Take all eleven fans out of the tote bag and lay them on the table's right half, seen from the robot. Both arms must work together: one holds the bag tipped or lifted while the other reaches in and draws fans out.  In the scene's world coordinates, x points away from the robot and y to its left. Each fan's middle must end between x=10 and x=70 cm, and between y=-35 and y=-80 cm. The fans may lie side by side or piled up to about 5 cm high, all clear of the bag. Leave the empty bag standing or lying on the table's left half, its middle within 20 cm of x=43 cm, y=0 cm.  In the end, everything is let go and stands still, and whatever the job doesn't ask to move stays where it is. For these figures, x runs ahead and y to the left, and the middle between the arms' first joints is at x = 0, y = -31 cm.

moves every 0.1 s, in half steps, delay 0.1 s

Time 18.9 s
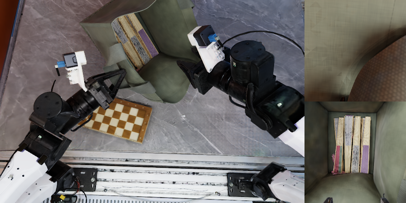C572 R522634324438545565572500569048 L485637315573501568544423454018

R482520509 L498508504
R483518508503500504500 L498508504
R486522507 L498506504
R487524505501500503500 L498506504
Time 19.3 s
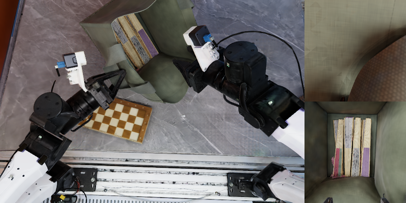C572 R520636326438543565572500569048 L484637315573501568544423454018

R488520501 L499506502
R492516498
R495512497
R495514496
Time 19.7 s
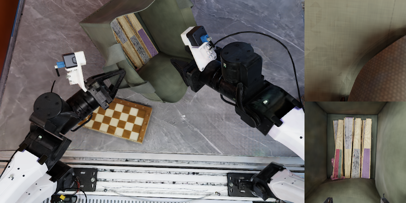C572 R519637327437542566572499569048 L484637316573501569544423454018

R495514496
R496516494
R497514496
R501508498
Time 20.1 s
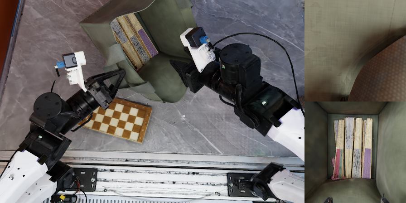C572 R518638326437542565572500569048 L484637316573501569544423454018

hold
hold
hold
R480516515495500497500
